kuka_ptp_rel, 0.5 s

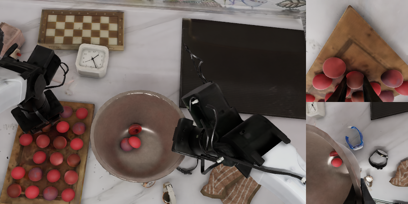R joints 33 72 59 -54 -3 47, 232 -137 160, 30 26 -92, -18 -93 -32, 8. L joints -20 111 73 -53 1 -55, 320 186 33, -2 0 -100, 58 -82 -1, 29. Camera -4 -7 863, 42 -9 -90, -4 -100 8

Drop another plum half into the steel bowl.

R: GRIP(0.0)
L: PTP_REL {A1 -4.18, A2 -6.44, A3 15.11, A4 -20.45, A5 0.31, A6 -1.71}
L: GRIP(28.1)
